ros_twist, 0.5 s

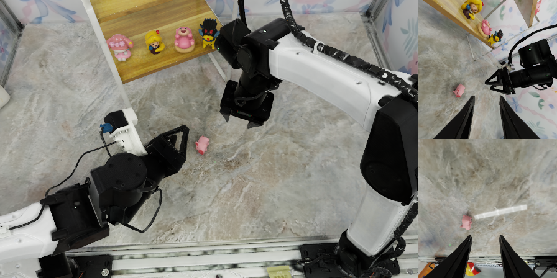R 301 -89 105, 0 13 -99, -32 -94 -12, 45. L 232 48 181, 83 -49 -28, -9 -60 79, 44. Camera -41 -4 701, 45 -2 -89, -5 -100 0

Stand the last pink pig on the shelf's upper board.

right_twist: {linear: {x: 0.011, y: 0.074, z: -0.041}, angular: {x: 0.06, y: 0.15, z: 0.00}}
right_gripper: {position: 0.045}
left_twist: {linear: {x: -0.037, y: 0.016, z: -0.066}, angular: {x: 0.03, y: 0.06, z: -0.06}}
left_gripper: {position: 0.045}
